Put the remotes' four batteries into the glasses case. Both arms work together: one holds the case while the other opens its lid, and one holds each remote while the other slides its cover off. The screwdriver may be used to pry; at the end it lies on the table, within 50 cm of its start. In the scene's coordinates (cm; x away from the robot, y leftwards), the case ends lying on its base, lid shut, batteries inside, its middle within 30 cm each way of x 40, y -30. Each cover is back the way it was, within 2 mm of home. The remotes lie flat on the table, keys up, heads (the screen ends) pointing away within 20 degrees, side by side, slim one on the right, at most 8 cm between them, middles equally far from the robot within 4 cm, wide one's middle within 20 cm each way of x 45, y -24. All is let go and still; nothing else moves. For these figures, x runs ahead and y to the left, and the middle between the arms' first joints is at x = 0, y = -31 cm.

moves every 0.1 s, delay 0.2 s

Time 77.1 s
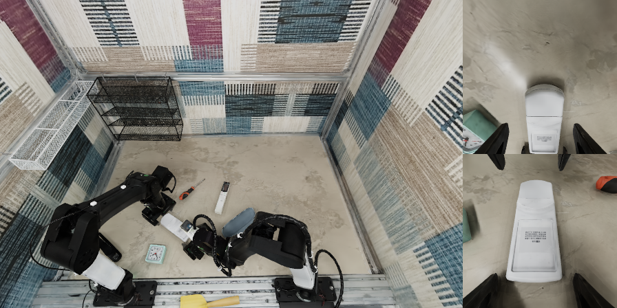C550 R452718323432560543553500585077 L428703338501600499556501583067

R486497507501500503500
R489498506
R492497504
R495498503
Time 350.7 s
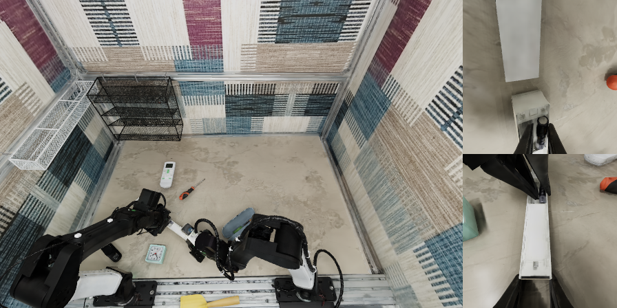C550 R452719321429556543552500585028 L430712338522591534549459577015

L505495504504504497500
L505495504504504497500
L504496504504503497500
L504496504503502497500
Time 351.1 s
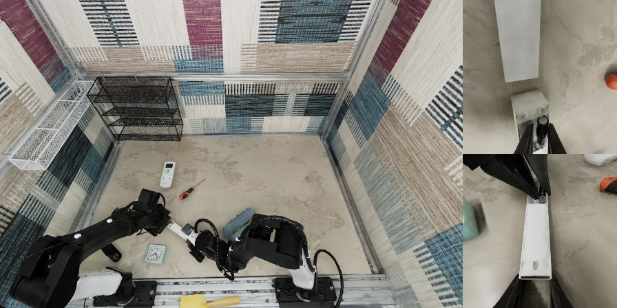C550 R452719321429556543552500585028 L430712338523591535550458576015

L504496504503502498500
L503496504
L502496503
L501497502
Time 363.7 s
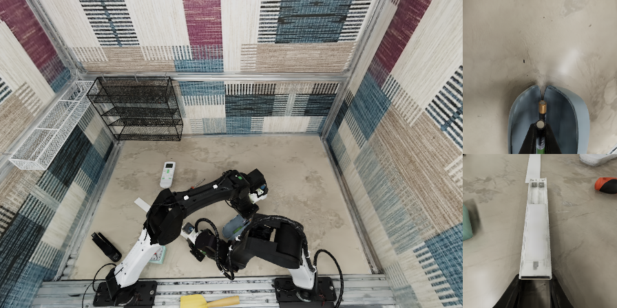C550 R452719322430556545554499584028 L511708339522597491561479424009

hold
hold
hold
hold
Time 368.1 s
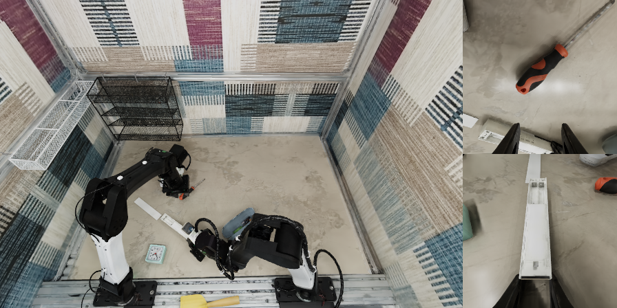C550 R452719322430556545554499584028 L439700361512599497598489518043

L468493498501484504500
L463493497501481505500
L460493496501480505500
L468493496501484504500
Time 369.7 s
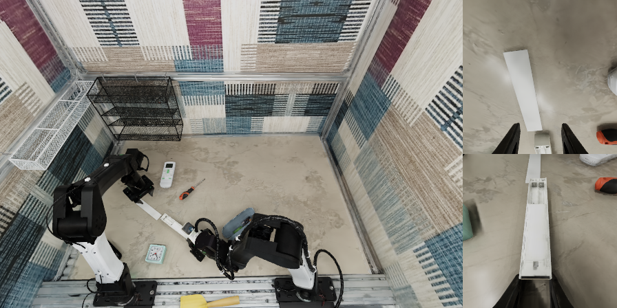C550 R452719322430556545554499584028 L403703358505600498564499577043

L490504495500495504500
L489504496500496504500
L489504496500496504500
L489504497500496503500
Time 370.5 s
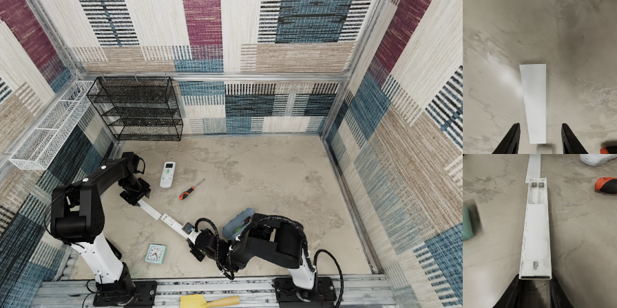C550 R452719322430556545554499584028 L400707357504600499559498581043

L493501496498498503500
L494501495498498503500
L494500495498499503500
L493500495498499503500
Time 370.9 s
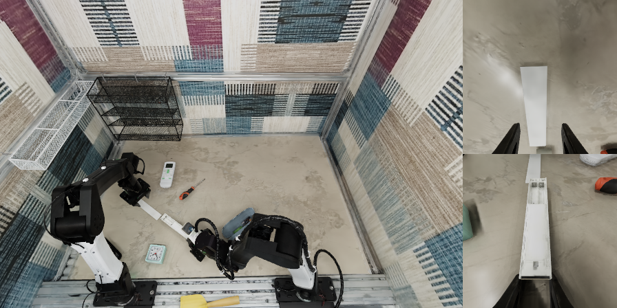C550 R452719322430556545554499584028 L400708357504600499559498581043

L494500495498499503500
L496500496
L498500497
L500500498
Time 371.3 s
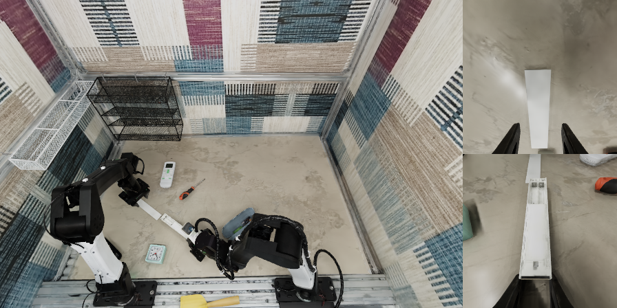C550 R452719322430556545554499584028 L398708357501600499558500582043

L501500498
hold
hold
hold
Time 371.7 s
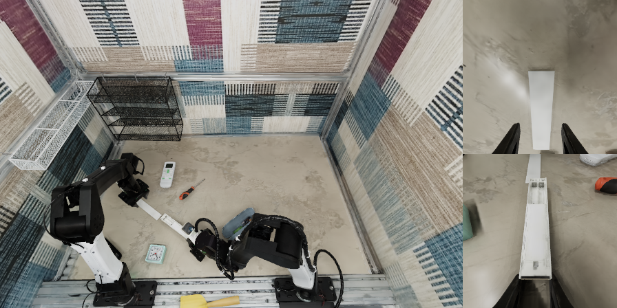C550 R452719322430556545554500584028 L398708357501600498558501582043

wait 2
L502506499
L502511499
L503514500
L502513503
L502510506
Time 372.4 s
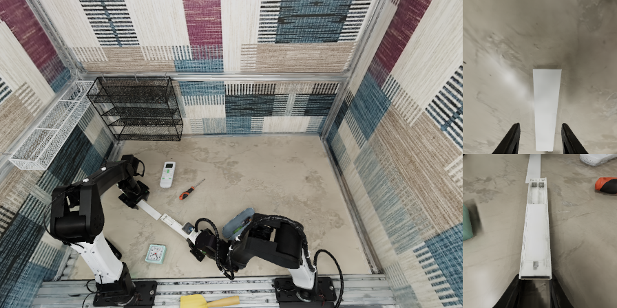C550 R452719322430556545554500584028 L398710354501600497557502582043

L501511506
L501511506
L501513504
L501513504
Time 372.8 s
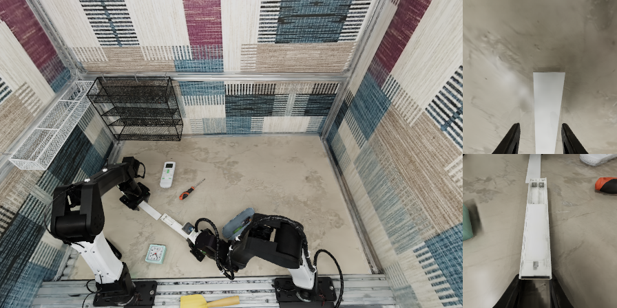C550 R452719322430556545554500584028 L398713355501600497557502582043

L501510504
L501506505
L501504505
L501503504
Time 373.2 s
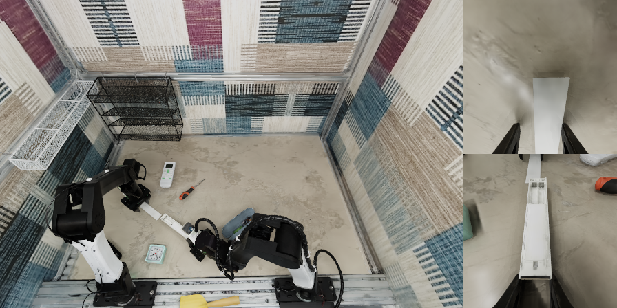C550 R452719322430556545554500584028 L398715355501600497557502582043

L501503504
L501503504
L501503503
L501502502
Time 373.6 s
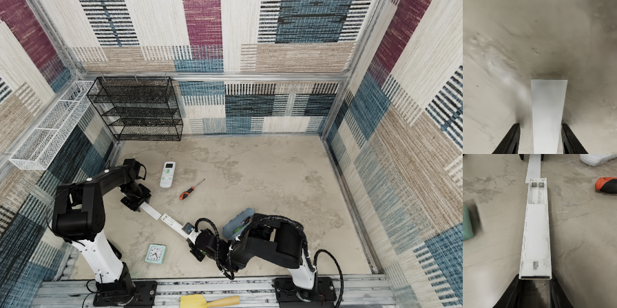C550 R452719322430556545554500584028 L398715355501600498557501582043

L501500502
hold
hold
hold
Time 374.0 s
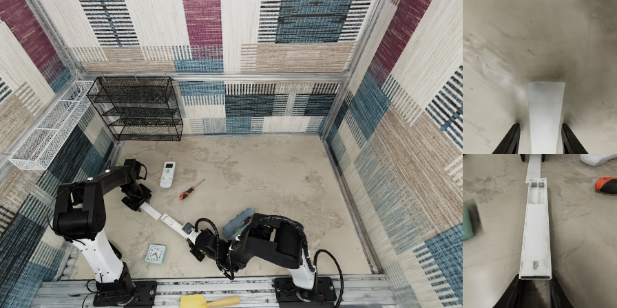C550 R452719322430556545554500584028 L399716356501600498557501582043

L500500500500500499474
L500500501500500499474
L500500500500500499486
L501500500500500499491
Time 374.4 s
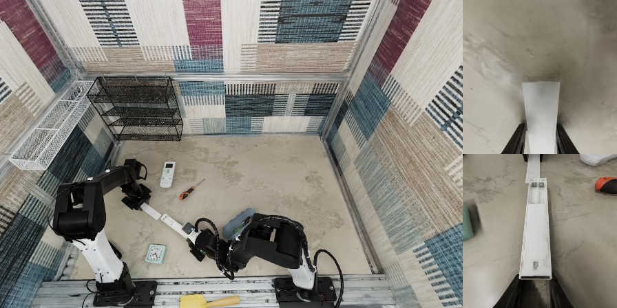C550 R452719322430556545554500584028 L399716356501600498557501582027

L501500500500500499491
L501500500500500499491
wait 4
L501488500
L500476501
L500464501
L499455501
L510458493
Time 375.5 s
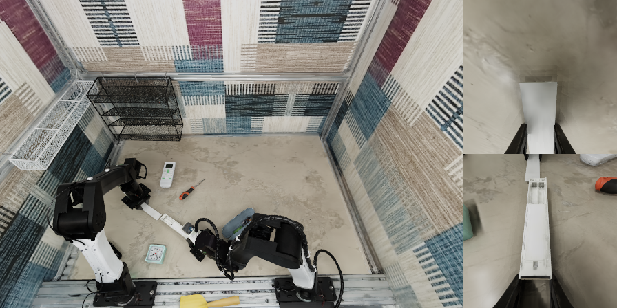C550 R452719322430556545554500584028 L399713356502600497557501582027

L521463484501499501490
L532476476500498501490
L537486473500497501490
L527494475499495501490
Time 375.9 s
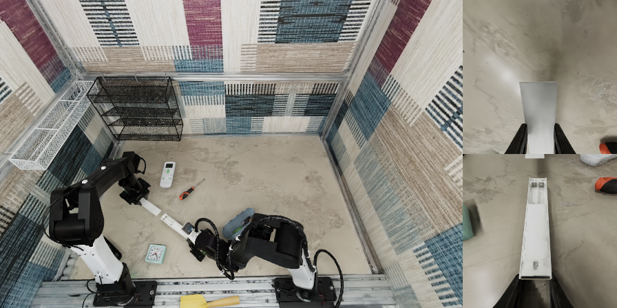C550 R452719322430556545554500584028 L405703355502600499558499581027

L525496476499494502490
L527495478501495502490
L522495481501495502490
L525494482502496502490
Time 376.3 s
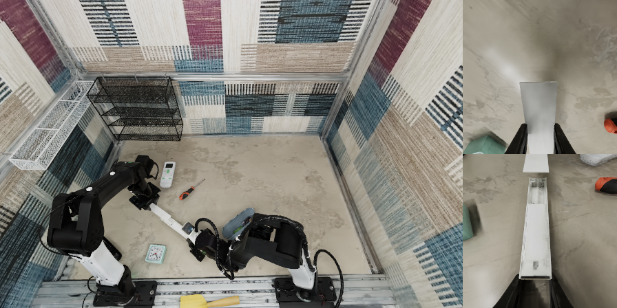C550 R452719322430556545554500584028 L416703347502600496558502582027

L524495483503496502490
L520496483502496502490
L519497485503497502490
L515497489503497501490
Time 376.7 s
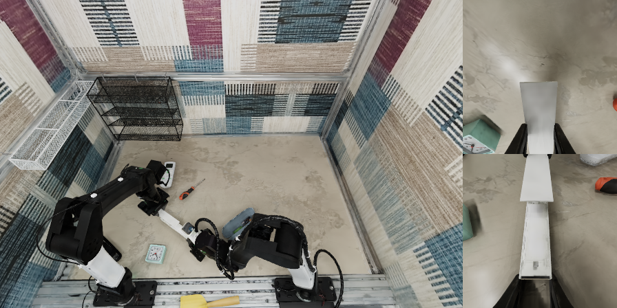C550 R452719322430556545554500584028 L426703341502600495558503581027

L513498489503497502490
L510497491503497501490
L508497493503497501490
L503499496503497501490
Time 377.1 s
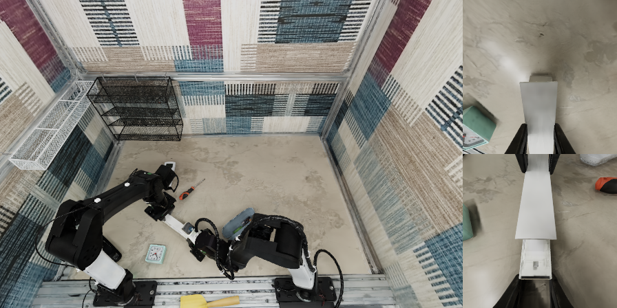C550 R452719322430556545554500584028 L432704338502600496558503581027

L500502498503498502490
L498504499503498502490
L498505499503499502490
L497506500502499502490
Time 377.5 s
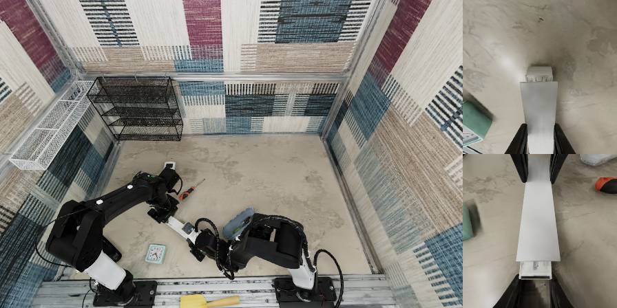C550 R452719322430556545554500584028 L433705337502600496557502582027

L497504500
L497502500
L496502499
L495502498
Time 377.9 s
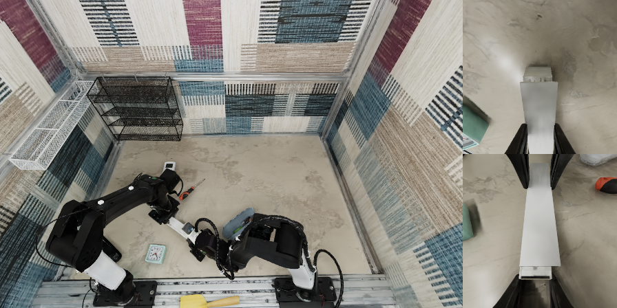C550 R452719322430556545554500584028 L434706337503600497557501582027

L495502498
L495502498
L496501499
L497500500
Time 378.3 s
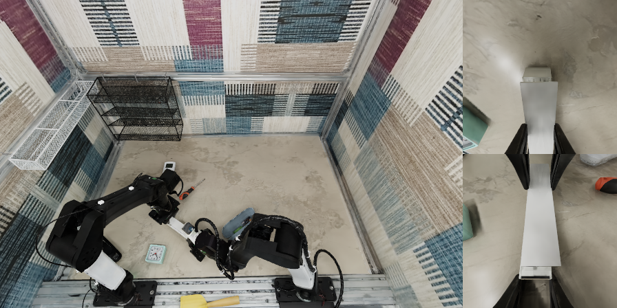C550 R452719322430556545554500584028 L433707337502600497557501582027

hold
hold
hold
hold
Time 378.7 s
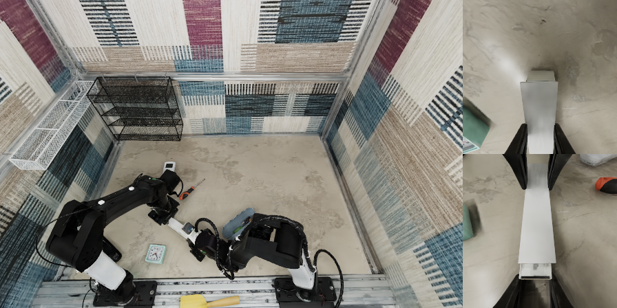C550 R452719322430556545554500584028 L433707336500600498556502583027

hold
L501501499
L501504499501501499490
L501506499
L502506501501502499490
L503502503
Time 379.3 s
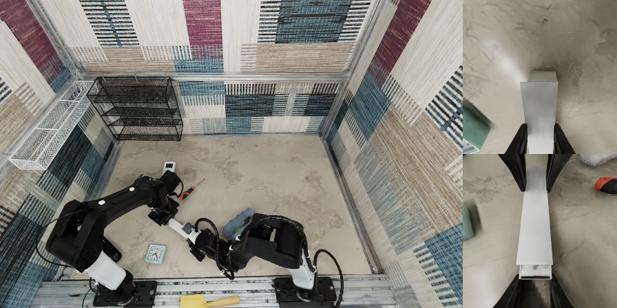C550 R452719322430556545554500584028 L432708336500600497556502583027

L503501503
L501501501
L501501501
hold
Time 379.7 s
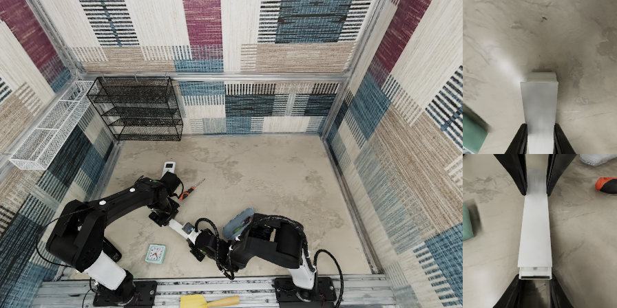C550 R452719322430556545554500584028 L433709336500600499557501582027

hold
hold
L501503500
L501506500
L500507500
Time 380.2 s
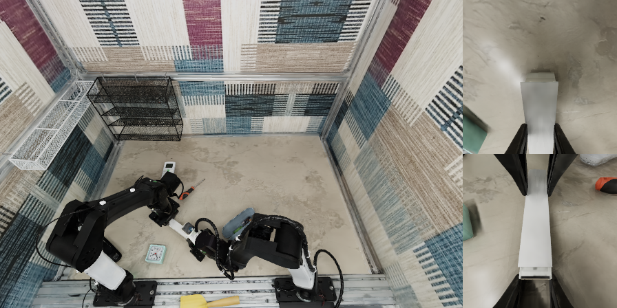C550 R452719322430556544554500584028 L433709336501600499557501582027

L500506499
L500504500
L500502500
L500502499
